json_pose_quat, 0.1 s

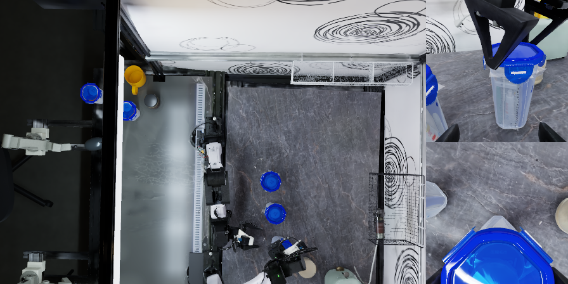R 305 -161 155, 24 21 -95, 60 -80 -3, 86. L 201 -116 120, 98 -18 -10, -18 -98 -2, 73. Camera 23 256 2016, -1 2 -100, 100 2 -1
{"right": {"position": [0.305, -0.161, 0.155], "rotation": [0.063, -0.937, -0.310, -0.146], "gripper": 0.086}, "left": {"position": [0.201, -0.116, 0.120], "rotation": [0.053, 0.736, -0.074, 0.671], "gripper": 0.073}}

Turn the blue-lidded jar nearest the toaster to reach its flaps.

{"right": {"position": [0.311, -0.162, 0.164], "rotation": [0.053, -0.944, -0.268, -0.184], "gripper": 0.083}, "left": {"position": [0.201, -0.116, 0.119], "rotation": [0.053, 0.736, -0.075, 0.670]}}
